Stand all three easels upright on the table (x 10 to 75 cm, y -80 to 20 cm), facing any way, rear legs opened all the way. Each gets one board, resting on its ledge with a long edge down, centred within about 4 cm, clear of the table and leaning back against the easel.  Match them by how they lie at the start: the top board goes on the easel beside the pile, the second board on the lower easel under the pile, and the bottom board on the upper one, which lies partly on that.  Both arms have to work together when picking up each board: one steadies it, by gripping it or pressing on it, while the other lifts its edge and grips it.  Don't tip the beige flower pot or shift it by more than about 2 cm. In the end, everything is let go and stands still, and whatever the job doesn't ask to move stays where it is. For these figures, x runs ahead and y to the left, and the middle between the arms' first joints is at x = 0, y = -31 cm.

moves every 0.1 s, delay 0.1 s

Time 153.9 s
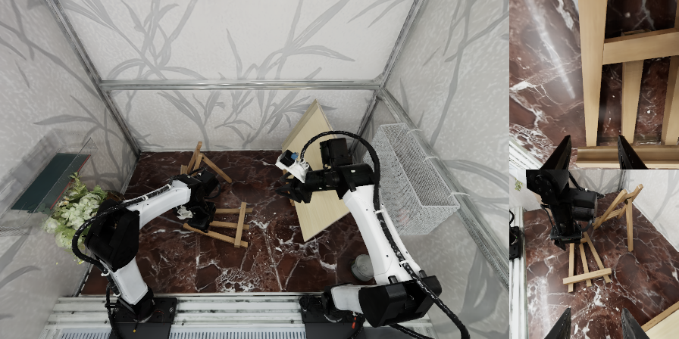C550 R518638349424557530537500593045 L455702346510599492527505596043

L504493501505502499500
L502492503505501499500
L501492504505501499500
L500492504504501499500
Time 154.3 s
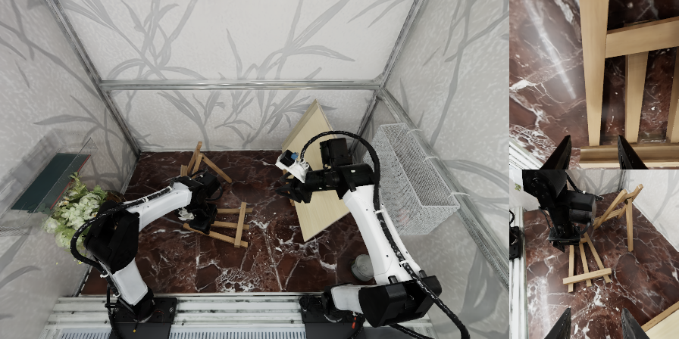C550 R518638349424557530537500593045 L456702345510599493529504596043

L500492504504501499500
L500492504504500499500
L500493503504500499500
L500495503
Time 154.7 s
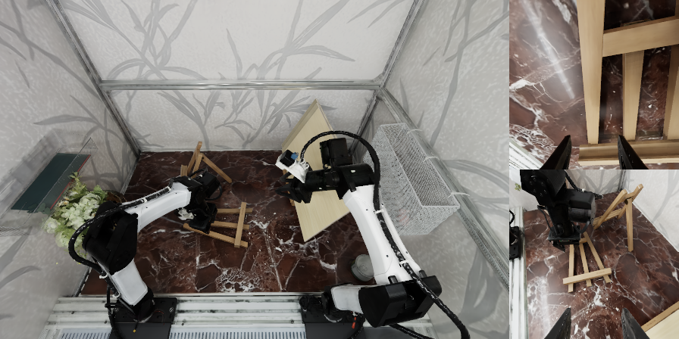C550 R518638349424557530537500593045 L456701345511599495529502596043

hold
hold
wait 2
L500511498
L501520496499500502500
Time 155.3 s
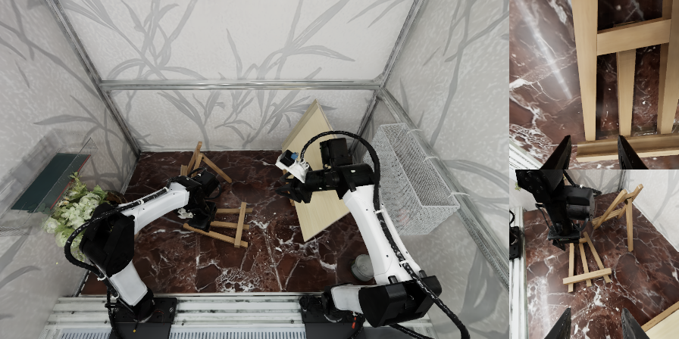C550 R518638349424557530537500593045 L456700346512599497529499596043

L502526495
L503527496500499502500
L503527499
L503526501
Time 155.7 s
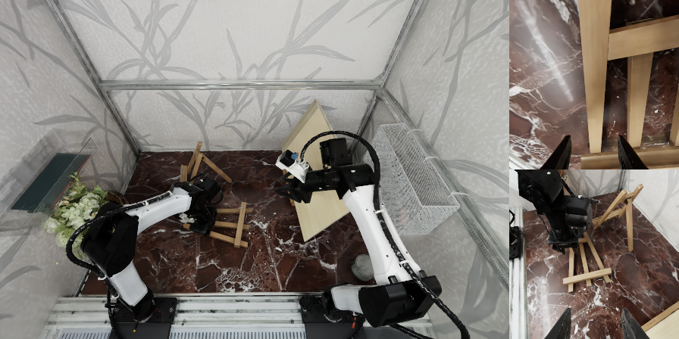C550 R518638349424557530537500593045 L456706343510599497530500596043

L504524503
L504523503
L503523501
L503523501
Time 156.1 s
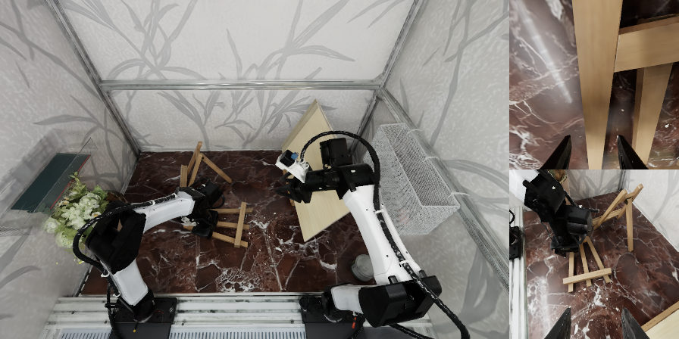C550 R518638349424557530537500593045 L456712344510600498529499596043

L502518501
L502513501
L501508500
L500507499
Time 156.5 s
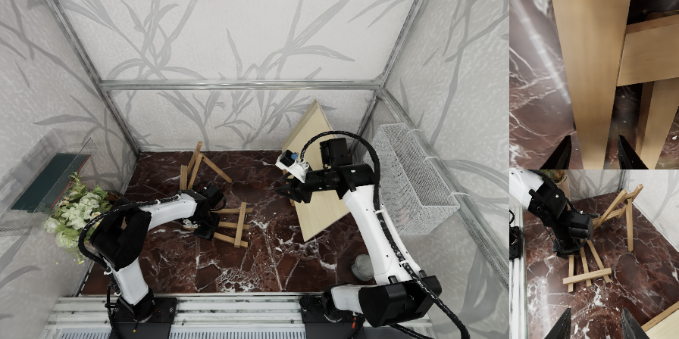C550 R518638349424557530537500593045 L457716344510599498529499596043

L500507498498499501464
L499507498498499501464
L499506498498500501482
L500505498498500501491
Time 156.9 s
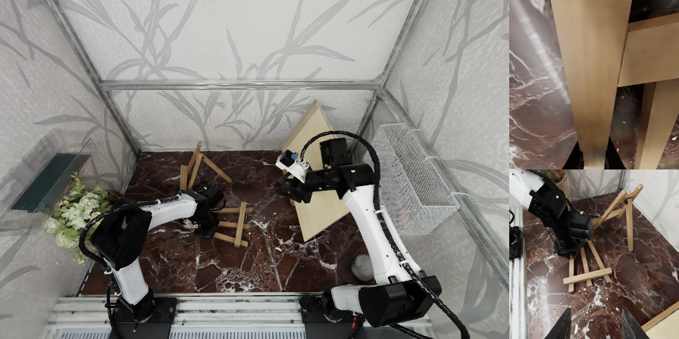C550 R518638349424557530537500593045 L457716344510599498529499596018

L500505498498500501491
L500505499499500501491
L500505499
L499505499
L499495498
L499485498
L500477503504506500490
L502470508510512500490
L505464514516518498490
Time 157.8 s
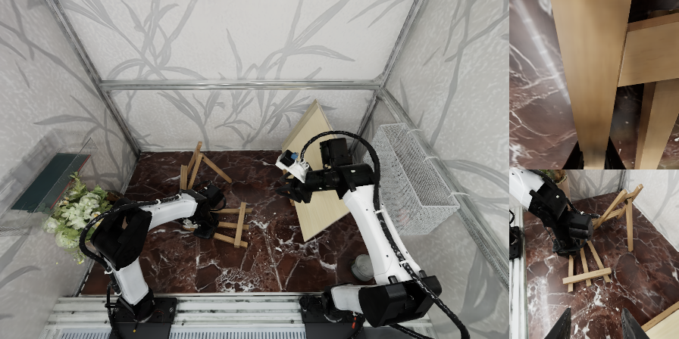C550 R518638349424557530537500593045 L457716344509600497529500596018

L507459519521522497490
L508458522524523495490
L508461524525524495490
L509464524525524495490
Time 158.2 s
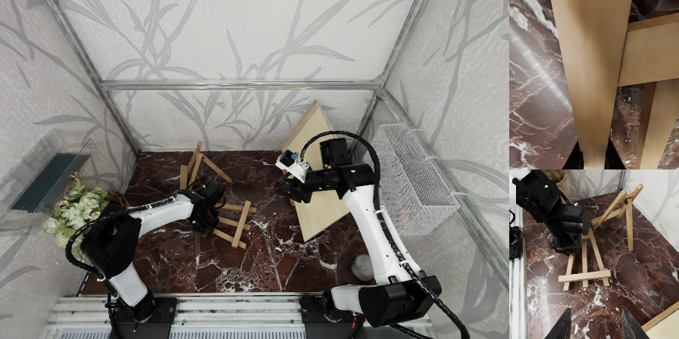C550 R518638349424557530537500593045 L457709346510599509546487588018

L511464526525524495490
L514463527527524495490
L515460528528525494490
L516459528529525494490
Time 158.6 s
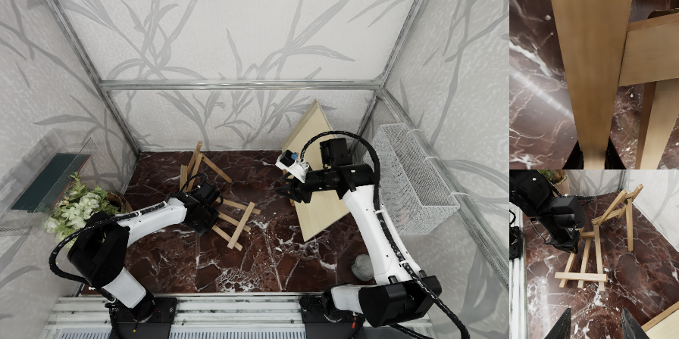C550 R518638349424557530537500593045 L458705349514596522563474574018

L517457529529525494490
L517456530530524493490
L517454531530524493490
L518452530531524493490
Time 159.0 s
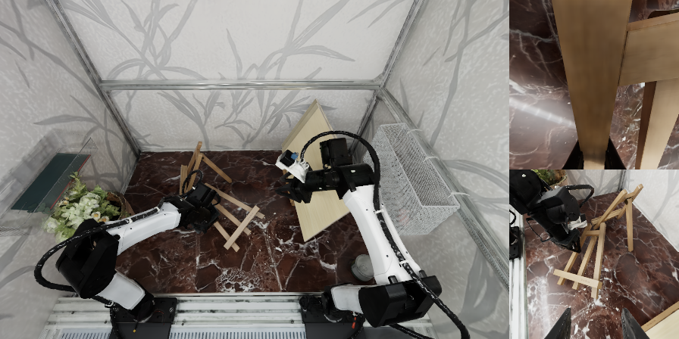C550 R518638349424557530537500593045 L460701353522591534576462552018

L519450530531525492490
L519449530531524492490
L519447529532525491490
L521446527532525491490
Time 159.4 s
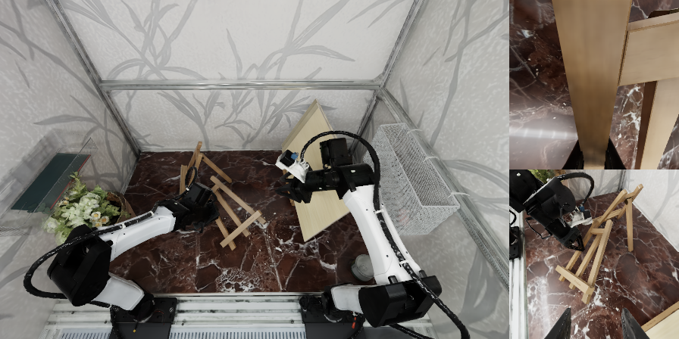C550 R518638349424557530537500593045 L462696357531584544585454527018

L521444526533525491490
L522442526534525490490
L522440525534525490490
L522438524535526490490
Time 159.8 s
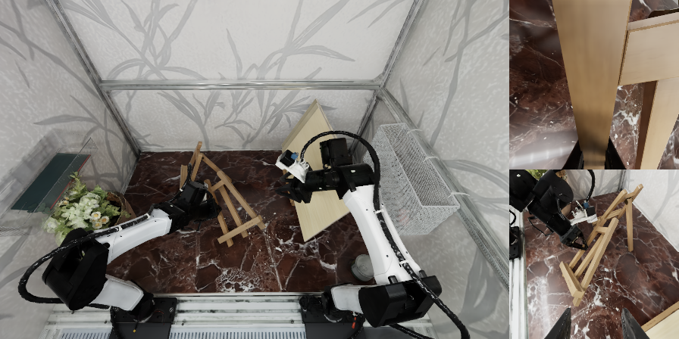C550 R518638349424557530537500593045 L464693361543575550587450501018

L522436522536526490490
L522435520536526490490
L521435518536526490490
L521434517537526490490
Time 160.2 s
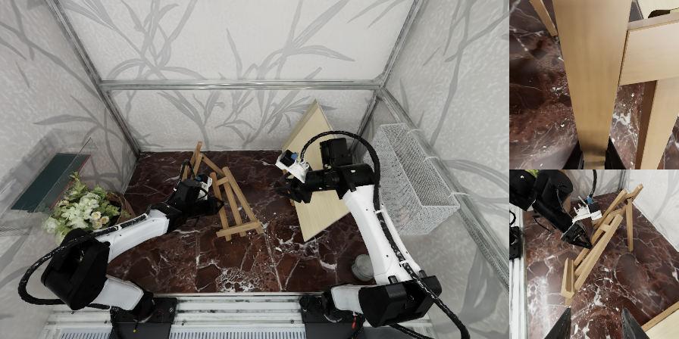C550 R518638349424557530537500593045 L467688365555564553583450475018

L520436515537526490490
L519438513537526491490
L519441511537526492490
R490511505501495504500 L518444510536525492490
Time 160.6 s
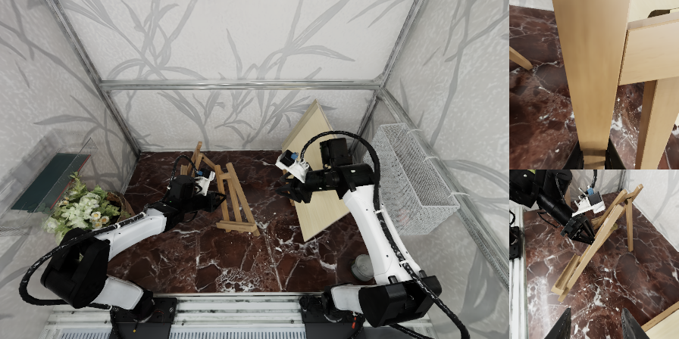C550 R518638349424557530537500593045 L471680368568550553573455449018

R481521510501490508500 L517444508536525492490
R482523511501490508500 L515447506531521492490
R478528513501487510500 L514444506532520492490
R473525512504485512500 L514442505533521492490
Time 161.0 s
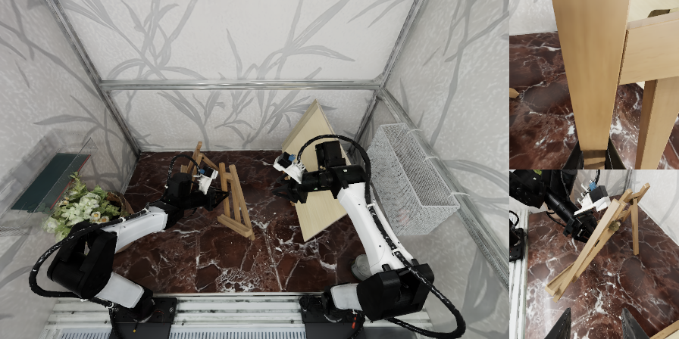C550 R515644352419554525532503595045 L473678369578541547561463430018

R476519508504487511500 L512443506531518492490
R474522508504486512500 L511441507532519492490
R473523508505485514500 L511439506534520492490
R477520506505486512500 L510442505531518492490
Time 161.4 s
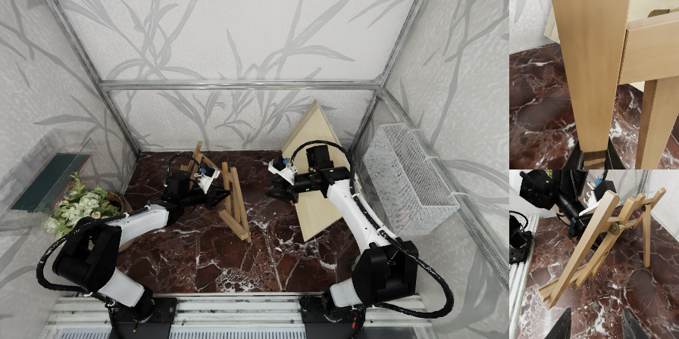C550 R508653356411543515518505598045 L476674370586532540548474417018

R476525505504486512500 L510443503532519492490
R476522505505486513500 L509444501532519492490
R478519502505487512500 L508447501531517492490
R480520501504488511500 L506448501530516492490
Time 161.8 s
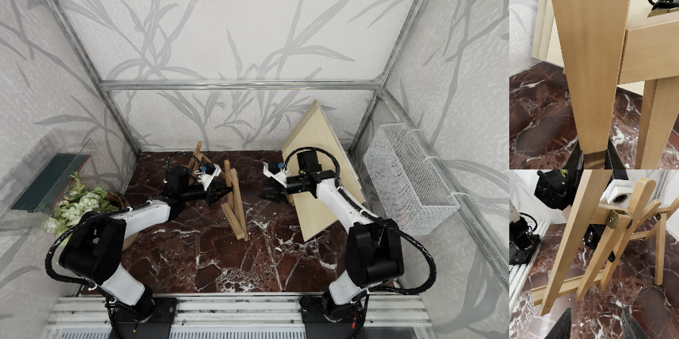C550 R502660359406535506508505600045 L478670371591525533538483409018

R483517500504489511500 L505450499529516493490
R484515499504489510500 L505451500528515493490
R486515498503491508500 L503452499526513493490
R489512496502493506500 L502456498524511494490
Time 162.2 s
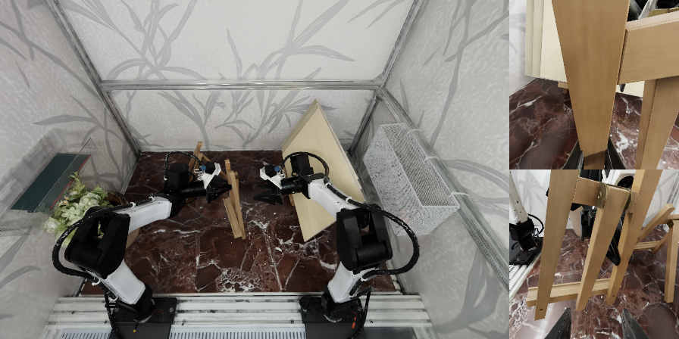C550 R498666361403526498499503600045 L479667372595519526528494404018

R491509495502494505500 L501458498522510494490
R492510495501494505500 L501459499521509494490
R492513495500494504500 L501459500521509494490
R492514495499494504500 L501460500521509494490
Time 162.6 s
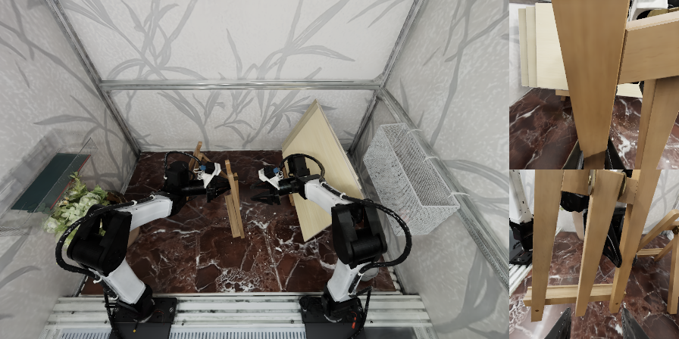C550 R496667362403522494494499600045 L480666371596516522522500402018

R492513495499494504500 L500460500521509494490
R493510494500495504500 L499461499520508495490
R495507494500496503500 L499462499518506495490
R496505494500497502500 L499463499517505495490
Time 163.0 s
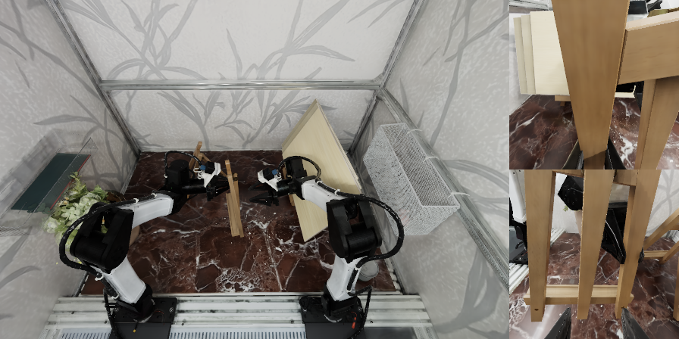C550 R494670362402518491490498600045 L481664372597513518518505402018

R497506494 L498465499515505495490
R497507494498498500500 L498465499515505495490
R497508493497498500500 L498465499515505495490
R498508494 L499469500514503496490
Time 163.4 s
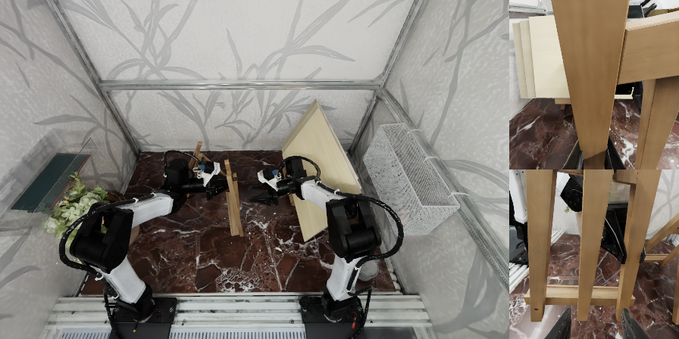C550 R494670362402517490490498599045 L481662372598511517516508402018

R499506496 L499477498510502497490
R500503498 L499485497506501499490
L499490497503500499490
L499492499
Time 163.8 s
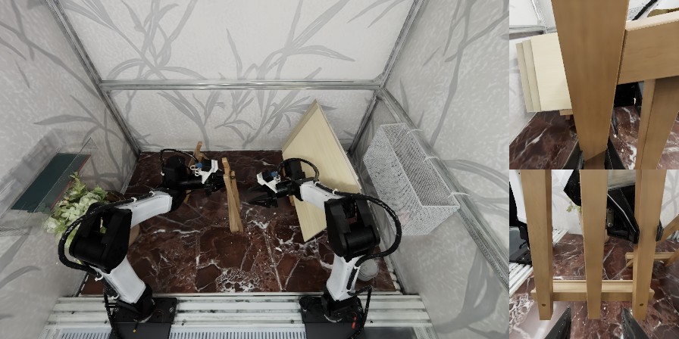C550 R493671361402517489488500599045 L481657372599507515514516402018

L499495500
hold
hold
L500502501
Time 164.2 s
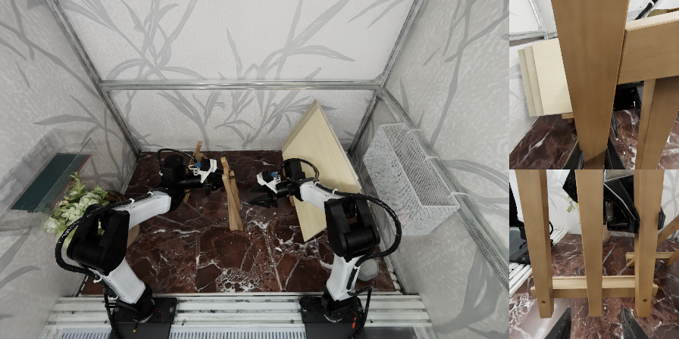C550 R493671360402517489488500599045 L480655371599506515514518403018

L500502501
L500502501
hold
L500502501
L500502501
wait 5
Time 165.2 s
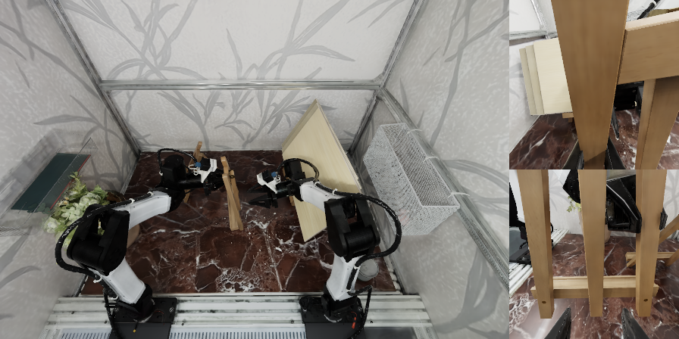C550 R493672360402517489488500599045 L480655372599506516515518403018

R487499498501499499500
R474500495502498499500
R468501495
R470503499
R476503506501504499500
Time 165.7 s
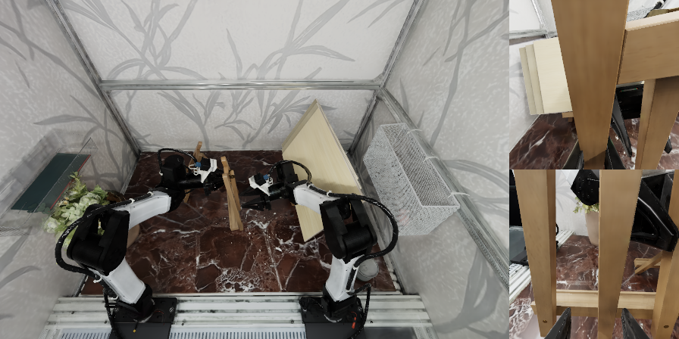C550 R484672356403517483482499598045 L480655372599506516515517403018

R479504509501505499500
R485504510501504499500
R492505511500504498500
R497505511500505498464
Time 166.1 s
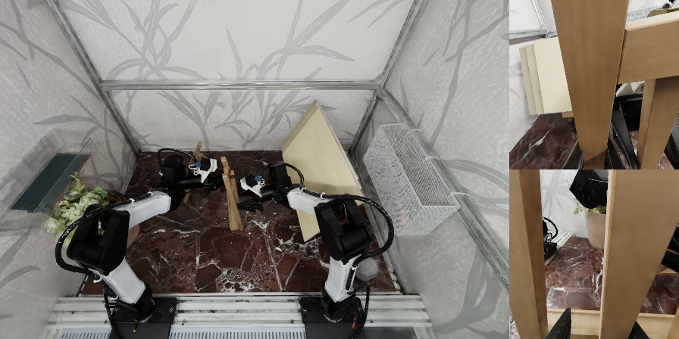C550 R479672355403517483482498598045 L480655372599506516515517403018

R499504511500504498464
R499504509500503499481
R499503506500502499492 L498499504
R499503506501502500492 L498499504
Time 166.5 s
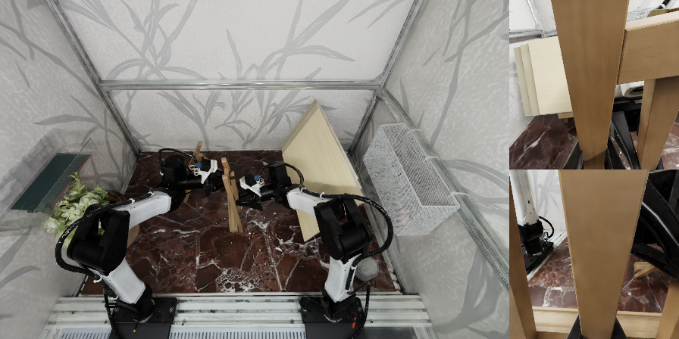C550 R479672357403518485485499599019 L481656370599506513512516402018

R499503505500502499492 L498499503
R499502505 L499499503
R500502504 L499499502
R510502504501502492490 L494499501500500507490
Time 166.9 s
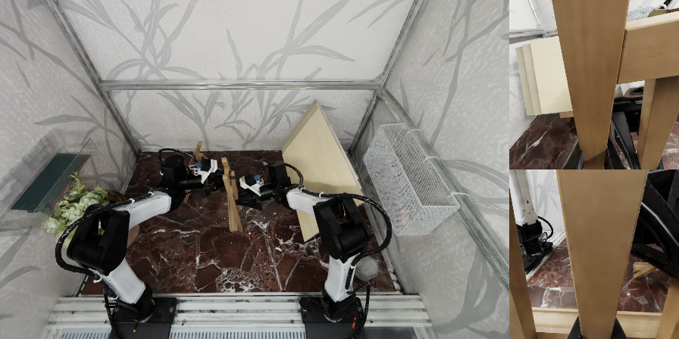C550 R479672357403518486485499599018 L481656371599507514513517402018

R520502506503502484490 L489499499498500515490
R528499506504502478490 L485498498497500521490
R533499502504501475490 L484499495496500525490
R528508495500501479490 L489510492494500520490
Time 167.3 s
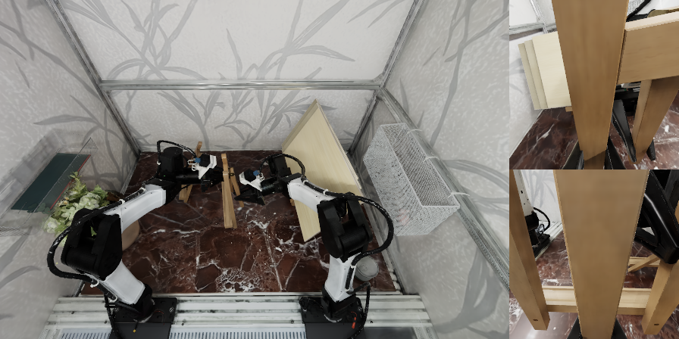C550 R482669361405528487485495599018 L478652373597517516513521403018

R529512492498502478490 L488517489490500520490
R528512491498502478490 L488519489489500519490
R526504495499502479490 L488510491491500518490
R520502496500501484490 L492508493493500513490
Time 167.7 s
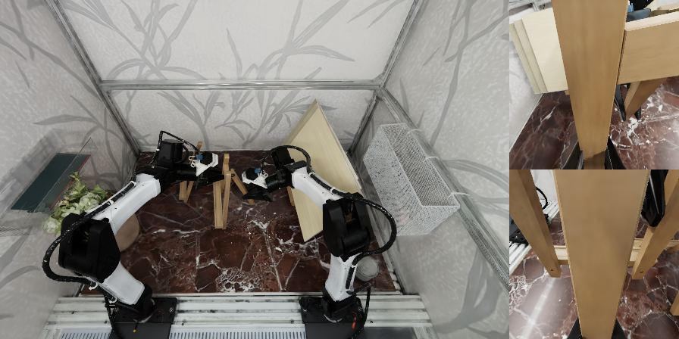C550 R489668362412546490485494599018 L474651372591536517510522403018

R519504495498502486490 L493512494492500511490
R518506495497502487490 L494514494491500510490
R517502496497502488490 L495510496492501509490
R515499497498502489490 L496507497493501509490
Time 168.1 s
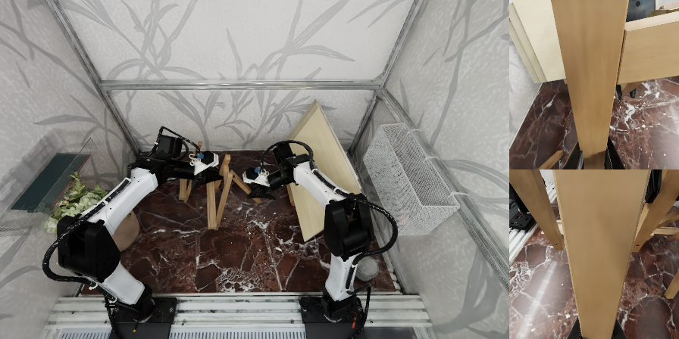C550 R493669361417555490485494599018 L472652371587545518508522403018

R515500497498502489490 L496509497492501508490
R515501496497502489490 L496510496492501508490
R513501495497501491490 L498510497492501506490
R510501495496501494490 L500510497492501504490
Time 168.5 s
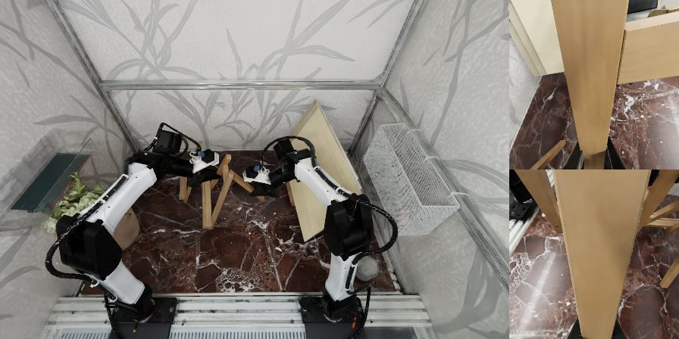C550 R495668362422562492485493599018 L470651371583552518507522403018

R508502494496501496490 L502510497493501502490
R507503494496501496490 L503510497493501501490
R507503494496501496490 L502511497493501501490
R507503494496501496490 L503511497493501501490
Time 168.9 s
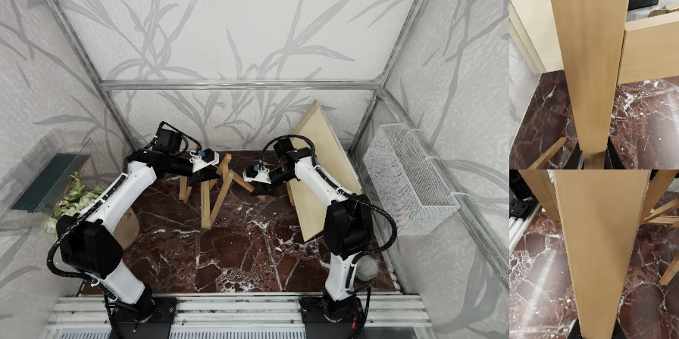C550 R496667362423563492485494599018 L470651371582554518507522403018

R507502494496501497490 L502510497494501501490
R505501496498501498490 L501508498495501501490
R504500497 L500506498497501501490
R502499499 L499505498
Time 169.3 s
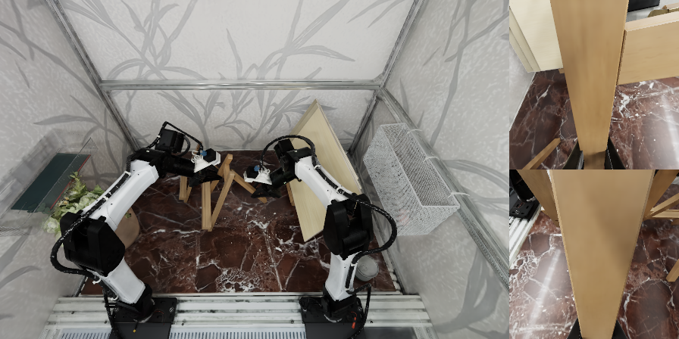C550 R497668361424564490486498599018 L471652370583554514506517402018

R502499500 L498504499
R501498500 L498503499
R501498500 L498503499
R501498500 L498503499
R501498500 L499503499
L499503499
L499502499
L499502499
R501498500 L499502499
R501498500
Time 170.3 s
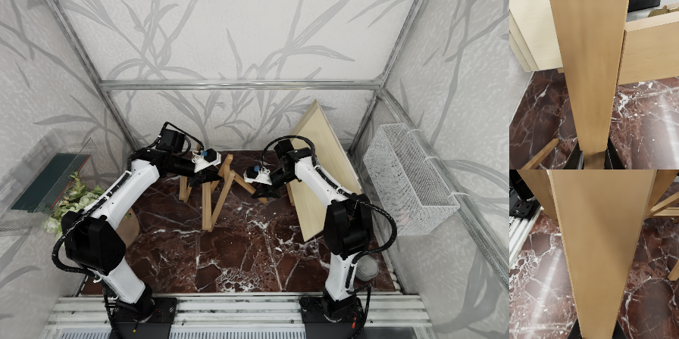C550 R497669360424564490486499599018 L471653370583555514506516401018

R501498500
R501498500
hold
R500498501
hold
R500498501501499500528 L498501500
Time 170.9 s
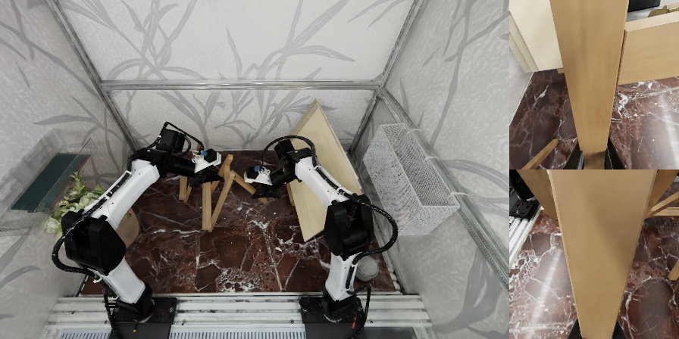C550 R497668360424565490486499599018 L471652370583554514506516401018

R501498501501499500528
R499497501500500501520
R493494500499500504500 L506493499501501496490
R491494500499500504500 L509490498501501495490
